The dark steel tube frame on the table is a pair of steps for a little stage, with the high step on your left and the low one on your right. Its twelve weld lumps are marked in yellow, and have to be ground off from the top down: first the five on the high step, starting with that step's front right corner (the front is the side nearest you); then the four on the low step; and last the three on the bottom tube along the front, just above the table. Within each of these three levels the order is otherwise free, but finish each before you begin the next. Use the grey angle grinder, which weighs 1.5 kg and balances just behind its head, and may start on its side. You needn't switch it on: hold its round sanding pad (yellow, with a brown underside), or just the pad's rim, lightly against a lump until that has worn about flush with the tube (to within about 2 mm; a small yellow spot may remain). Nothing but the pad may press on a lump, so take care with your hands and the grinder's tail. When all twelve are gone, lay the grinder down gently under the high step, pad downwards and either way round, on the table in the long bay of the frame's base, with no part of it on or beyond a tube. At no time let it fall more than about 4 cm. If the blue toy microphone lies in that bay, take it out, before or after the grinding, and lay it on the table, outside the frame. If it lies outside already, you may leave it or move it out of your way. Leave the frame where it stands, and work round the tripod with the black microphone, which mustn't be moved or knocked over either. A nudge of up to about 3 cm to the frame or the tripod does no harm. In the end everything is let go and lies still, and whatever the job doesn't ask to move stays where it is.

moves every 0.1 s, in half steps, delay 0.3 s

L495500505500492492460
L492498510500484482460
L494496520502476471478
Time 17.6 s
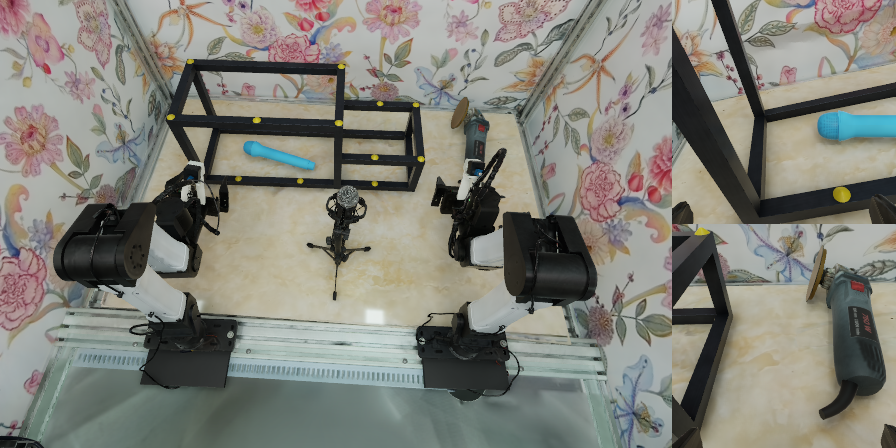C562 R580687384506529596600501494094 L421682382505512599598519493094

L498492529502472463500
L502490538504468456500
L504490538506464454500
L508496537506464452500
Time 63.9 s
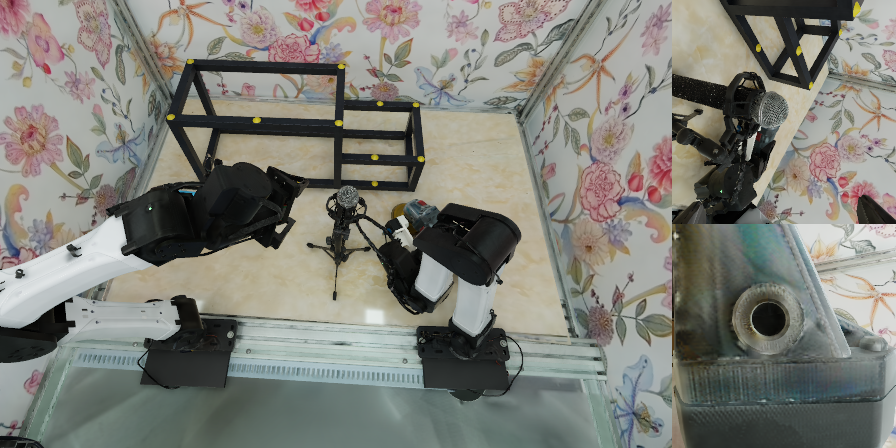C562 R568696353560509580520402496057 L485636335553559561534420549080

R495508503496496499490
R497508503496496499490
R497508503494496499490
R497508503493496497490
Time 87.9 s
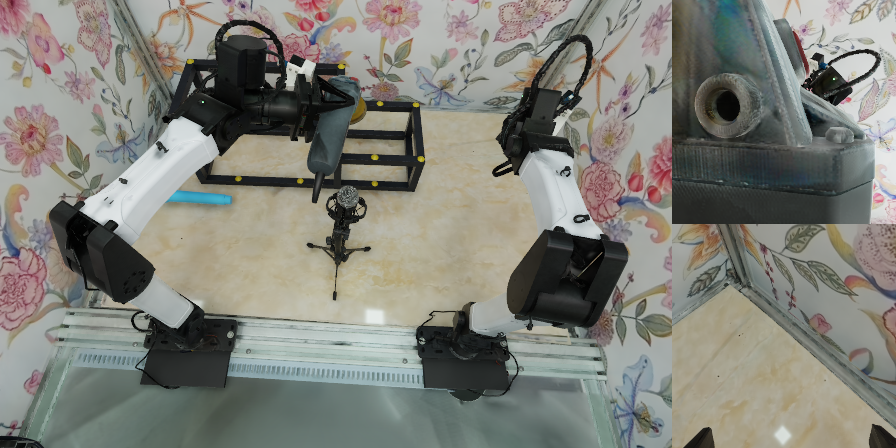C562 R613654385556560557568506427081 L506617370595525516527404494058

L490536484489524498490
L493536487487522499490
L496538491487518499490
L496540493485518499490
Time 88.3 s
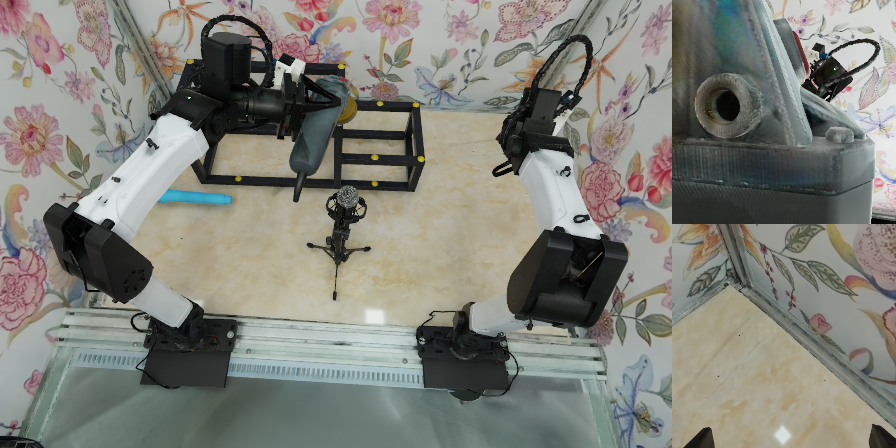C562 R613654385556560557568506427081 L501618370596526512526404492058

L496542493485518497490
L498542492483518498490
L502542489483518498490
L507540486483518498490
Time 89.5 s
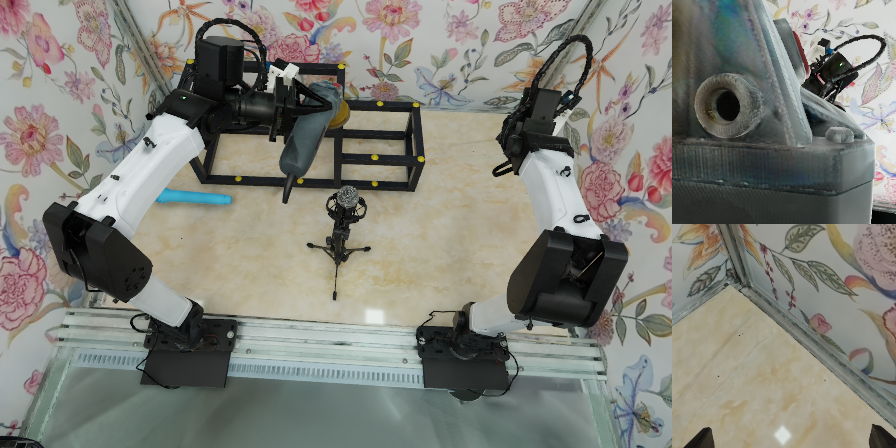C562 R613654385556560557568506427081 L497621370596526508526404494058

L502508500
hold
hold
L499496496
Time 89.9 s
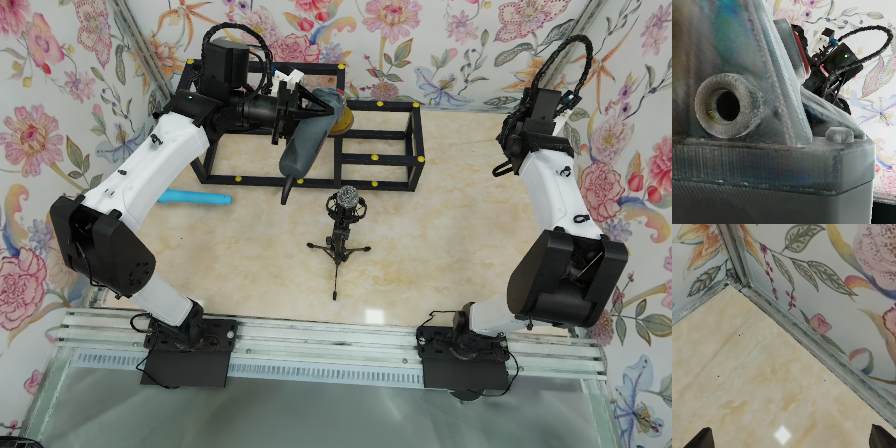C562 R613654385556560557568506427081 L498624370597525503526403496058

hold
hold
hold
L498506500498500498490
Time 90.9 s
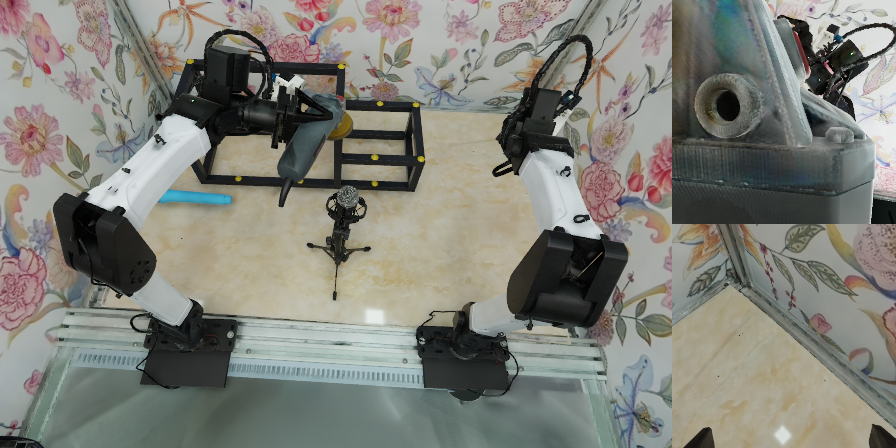C562 R613654385556560557568506427081 L497627370597525501525403500058

L504570509468492511490
L501590506458492515490
L498588500458492515490
L495586497459492517490
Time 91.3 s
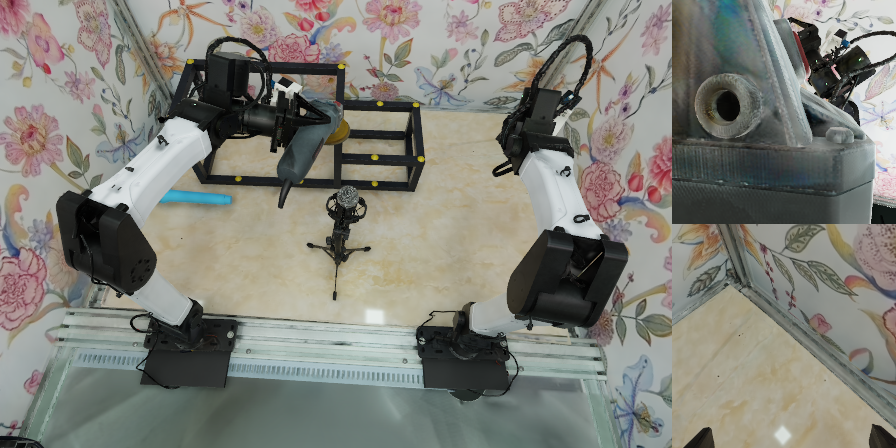C562 R613654385556560557568506427081 L497630370597525501525403504058

L492584494459490517490
L490582490457490518490
L487584489455490518490
L484582485453488521490
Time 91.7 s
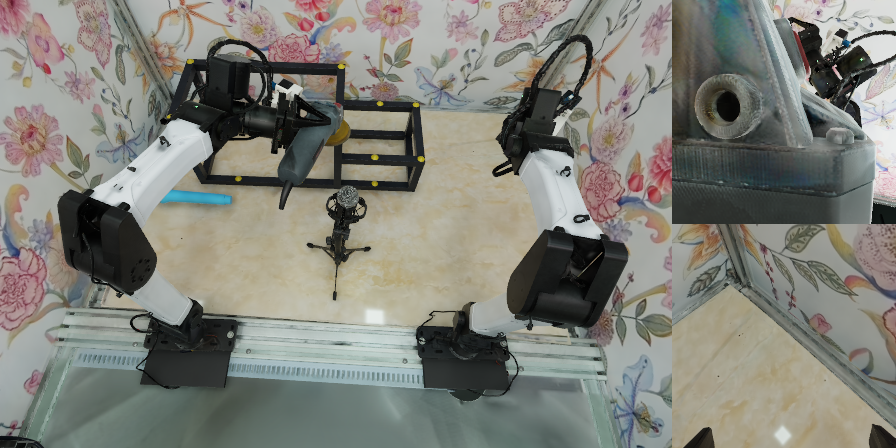C562 R613654385556560557568506427081 L497631371597525501525403503058

L482582484451486521490
L480580482451486521490
L477580479448486522490
L474580477446484522490
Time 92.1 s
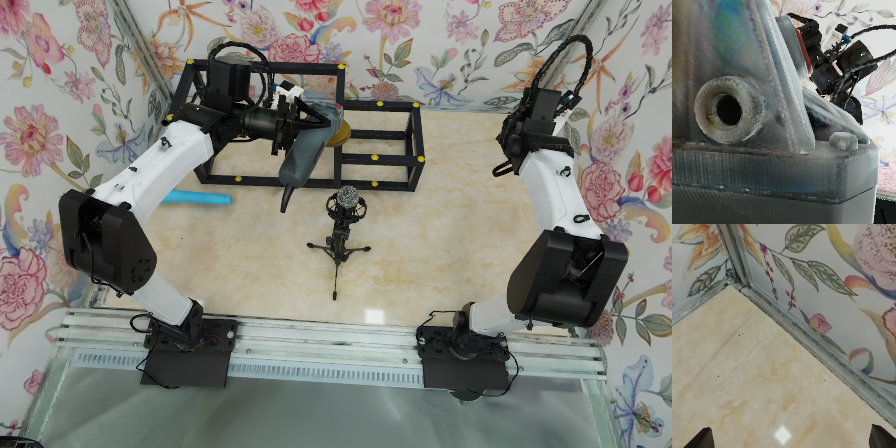C562 R613654385556560557568506427081 L497632370597524499524403501058

L472578476446486522490
L472578474446486522490
L479546478460490515490
L485514481476494510490
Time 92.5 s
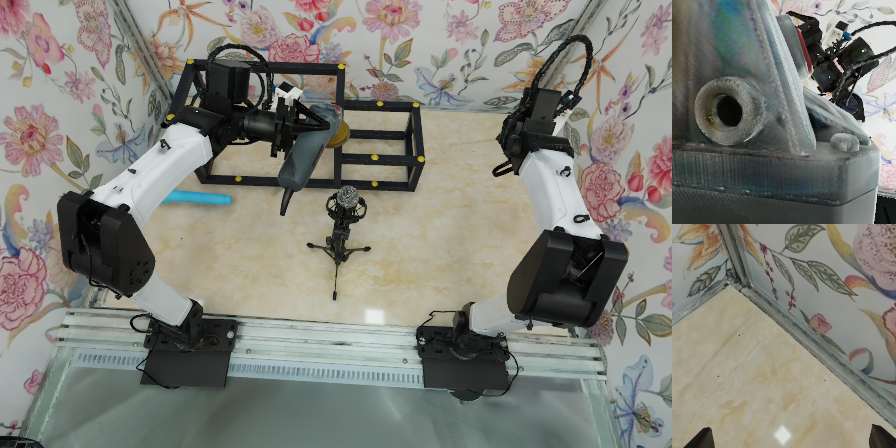C562 R613654385556560557568506427081 L496633369597524499524403500058

L488480482485496505490
L490444482494498501490
L476426485494492501490
L464414487496488501490
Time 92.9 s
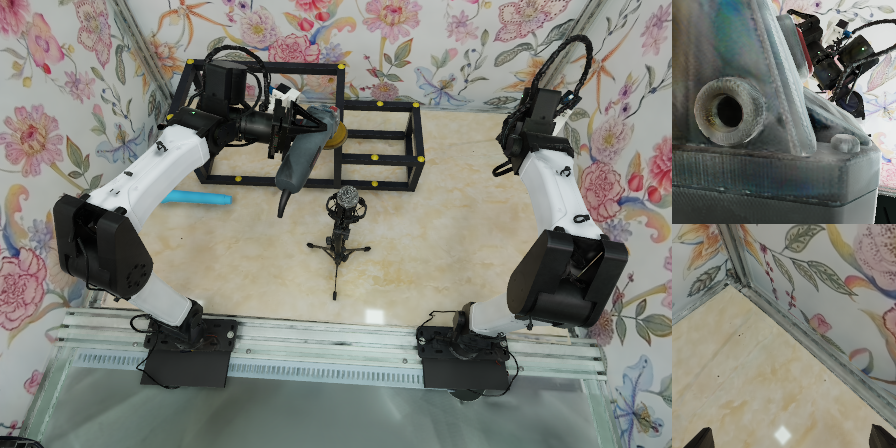C562 R613654385556560557568506427081 L495633368597524499524403500058

L441412495504480499490
L423416493508474498490
L420422489510472498490
L416442490510470498490
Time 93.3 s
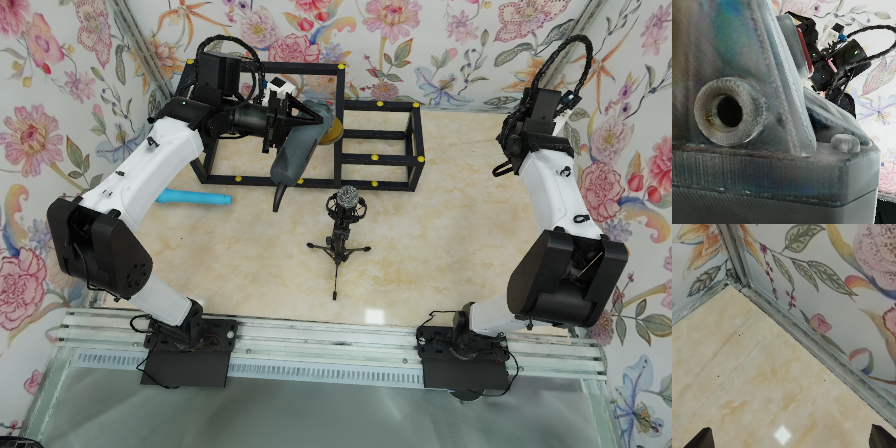C562 R613654385556560557568506427081 L492627369597525501525403504058

L416466492508470498490
L419490496504470499490
L428518500498472500490
L444528504494478501490
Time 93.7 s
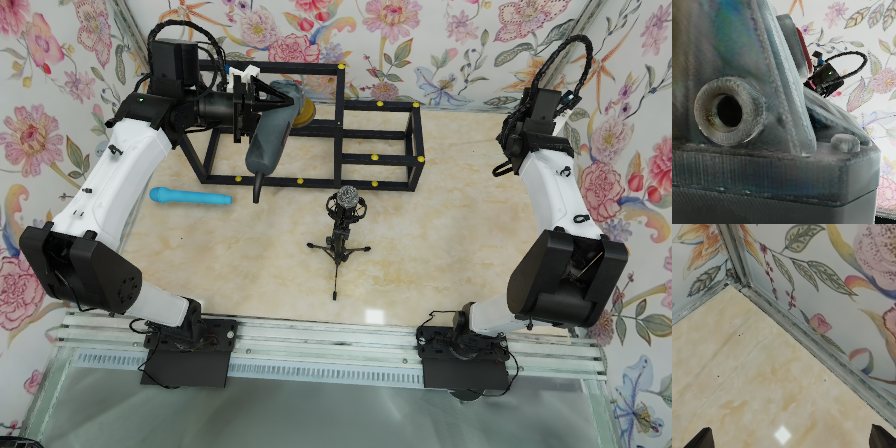C562 R613654385556560557568506427081 L479617370596523516523403501058

L459528507496482501490
L466520505498486500490
L474514502502488500490
L479506499502490500490
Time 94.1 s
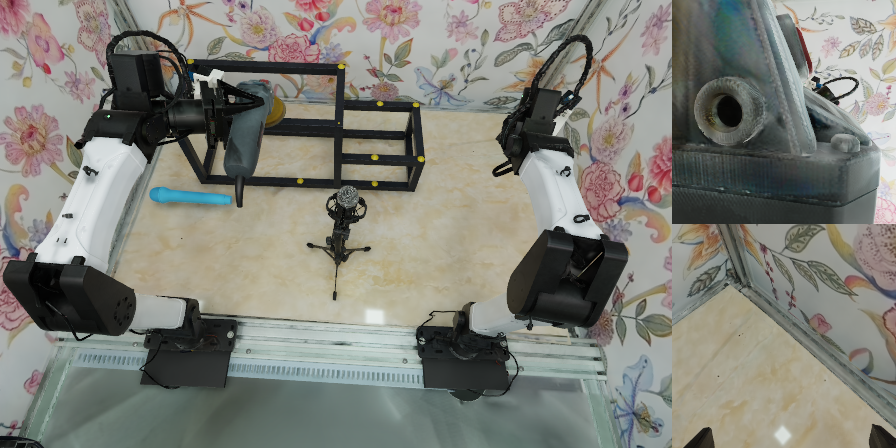C562 R613654385556560557568506427081 L467619370593523529522403505058

L484502500504492499490
L485502499502494500490
L486504501502494500490
L485508499500494500490
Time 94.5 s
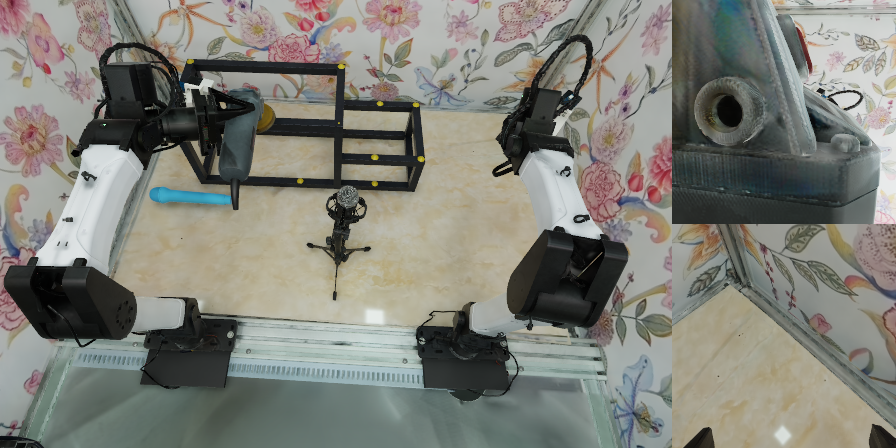C562 R613654385556560557568506427081 L463623370591524533522403509058

L489508498
L493502497
L497498495
L501496494
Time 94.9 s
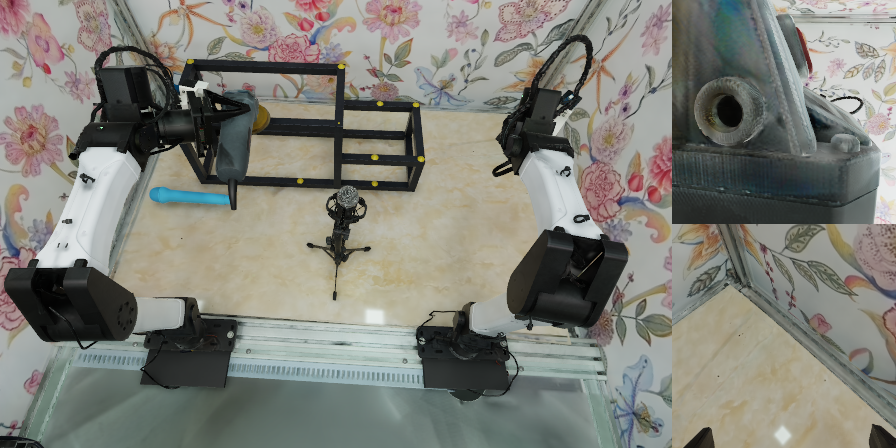C562 R613654385556560557568506427081 L460624371590524536522403511058

L501496494
L501496494
L501496494
L501496496
L502496498
hold
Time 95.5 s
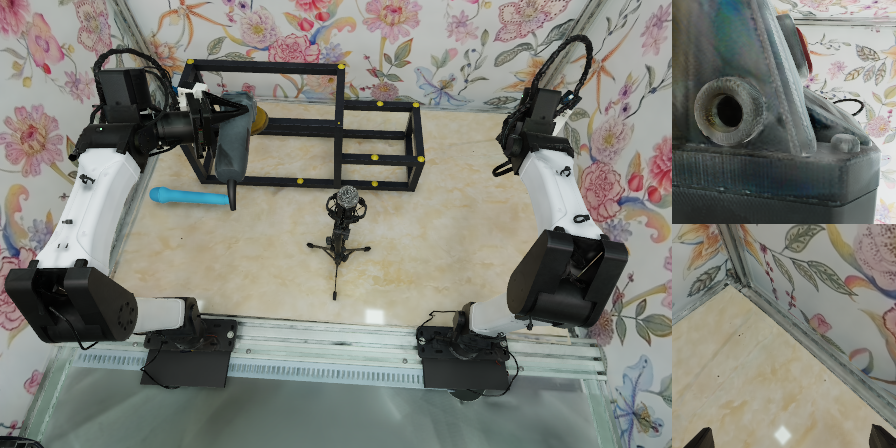C562 R613654385556560557568506427081 L460625371590524537522403511058

hold
hold
hold
L503508505
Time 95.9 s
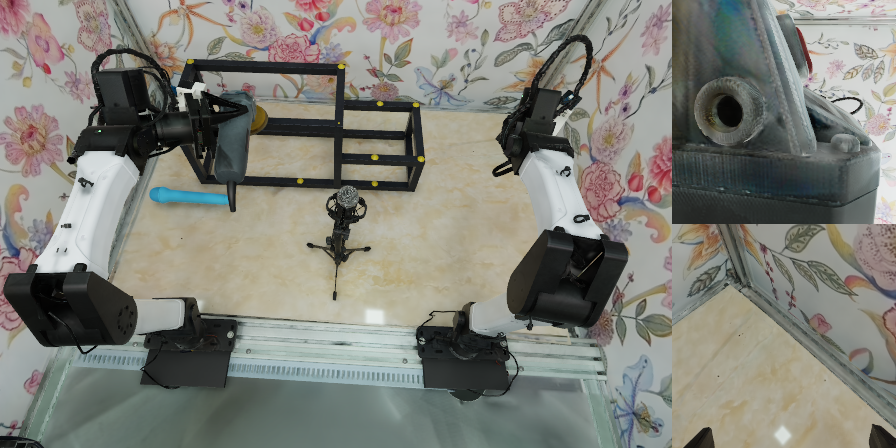C562 R613654385556560557568506427081 L460624370590523537522403509058

L506514509502500500490
L506522509498498498490
L508528508492496500490
L507546511477494499490
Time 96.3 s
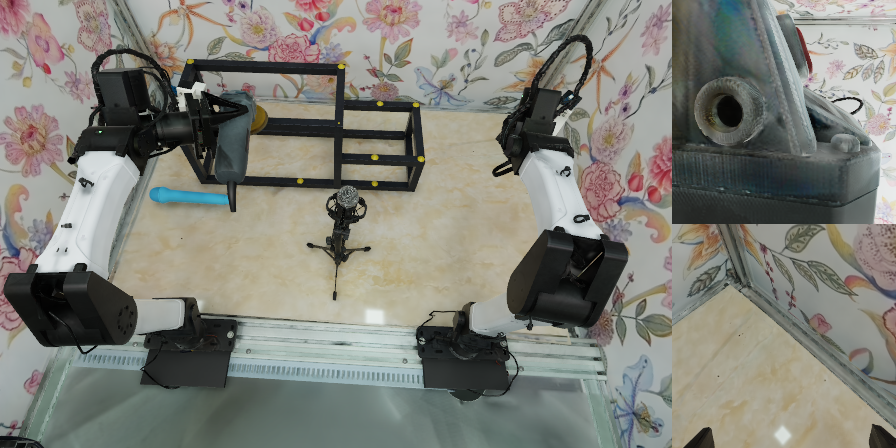C562 R613654385556560557568506427081 L460625371590523537522403508058

L506564517466490502490
L499576515462488502490
L497584513458488503490
L495580507458488503490
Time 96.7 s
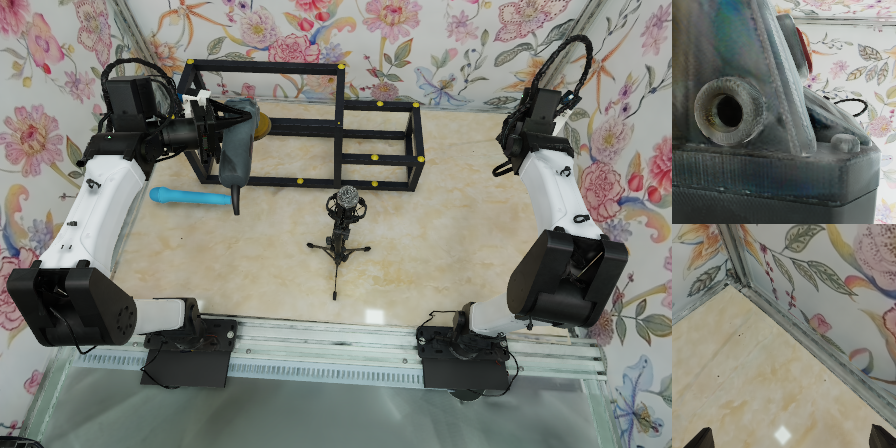C562 R613654385556560557568506427081 L461629371590524536521403513058

L494578499456488504490
L492574494454488504490
L489572488451488503490
L488574484449488503490
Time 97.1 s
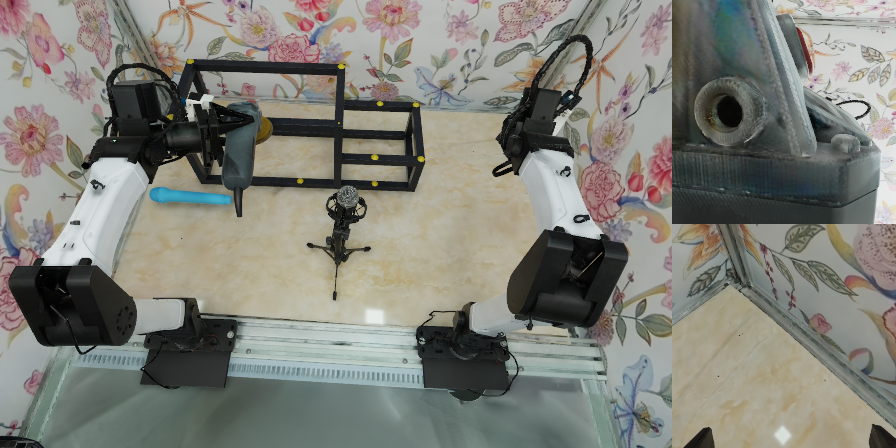C562 R613654385556560557568506427081 L461631371590524536520403513058

L489574478449488503490
L490574474447488502490
L488574472445488502490
L488572474445488502490
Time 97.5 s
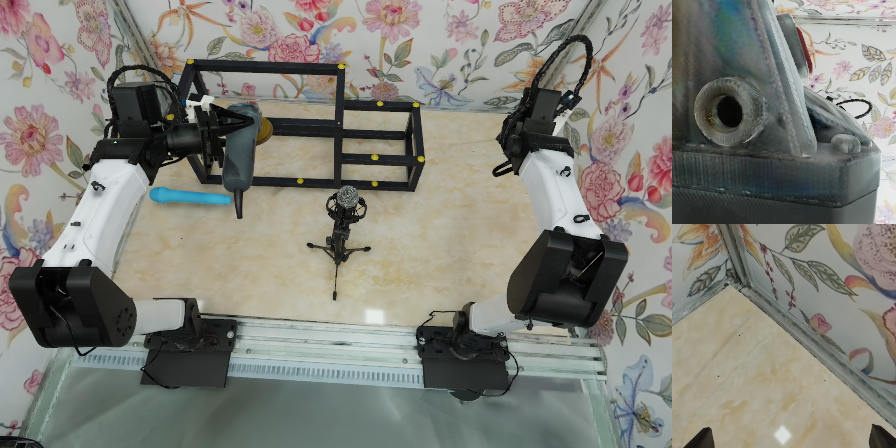C562 R613654385556560557568506427081 L461632371590524536521403512058

L488570474445490500490
L492542481463494500490
L495514487479498499490
L497480488489500498490
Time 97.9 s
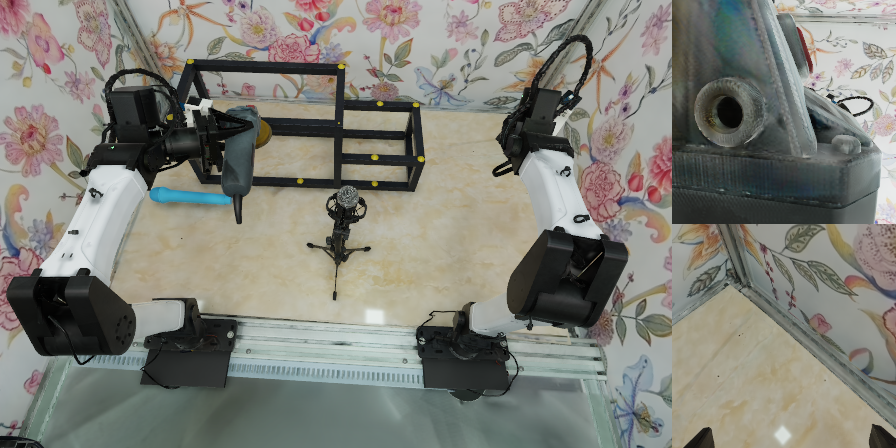C562 R613654385556560557568506427081 L461632368590524536521403512058

L499450488498502498490
L487430487494500499490
L475414489493498497490
L442412499497488497490
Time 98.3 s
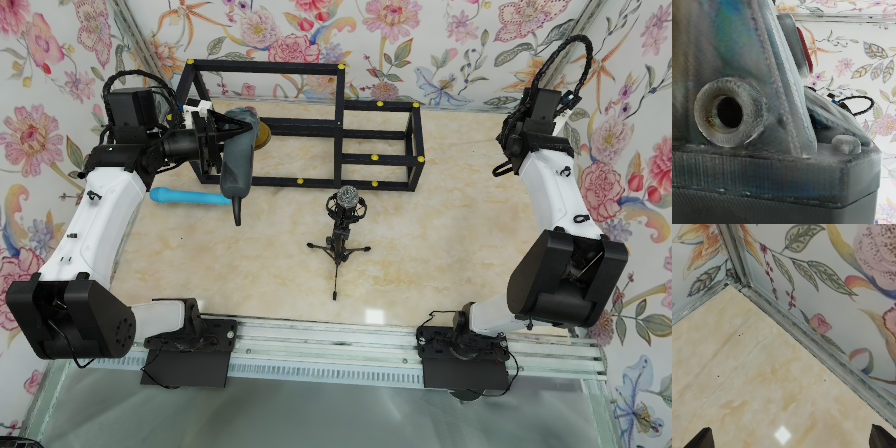C562 R613654385556560557568506427081 L460632367590525536521403513058

L417426506495482495490
L407462515491478496490
L409488522488478494490
L417506523488482494490
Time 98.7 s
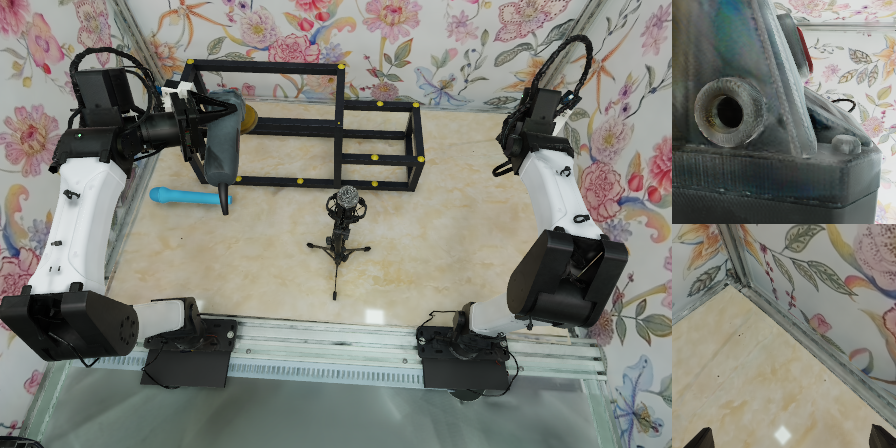C562 R613654385556560557568506427081 L454618366588523542521403509058

L448512516486492493490
L452516513490492492490
L447520512492492490490
L438526514493488489490
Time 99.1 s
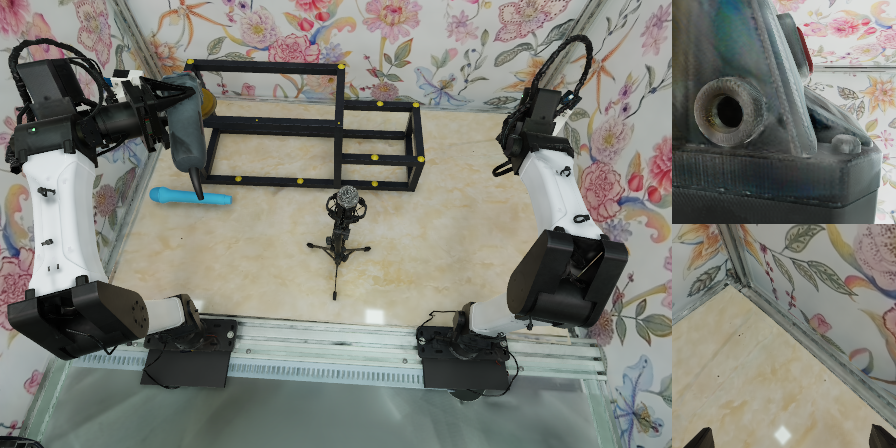C562 R613654385556560557568506427081 L438614370579523557520403511058

L435550519492488490490
L440574526489490488490
L466582522487496487490
L484580518485500487490
